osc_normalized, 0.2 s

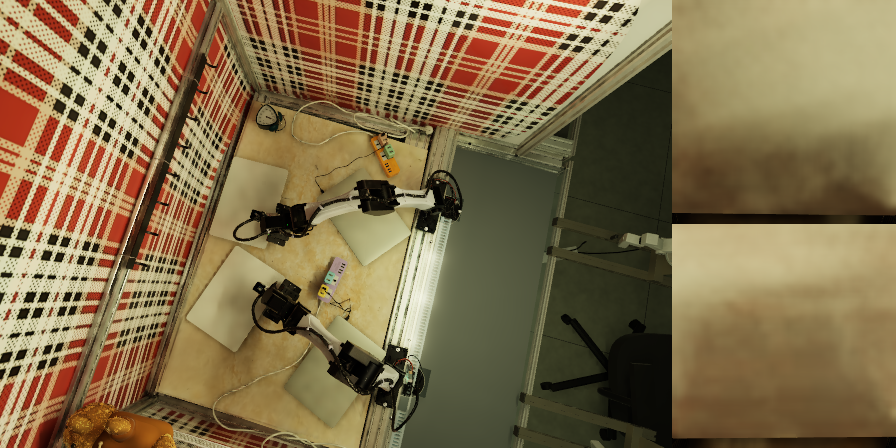R 526 -86 14, 47 0 -88, 1 -100 0, 93. L 449 155 15, 46 -13 -88, -31 -95 -1, 93. Camera 253 89 1406, 5 -17 -98, -96 -26 0

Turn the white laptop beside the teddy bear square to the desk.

[0.000, 0.000, 0.003, 0.003, -0.007, -0.002, -1.00, 0.066, -0.047, -0.005, 0.001, 0.004, 0.083, -1.00]
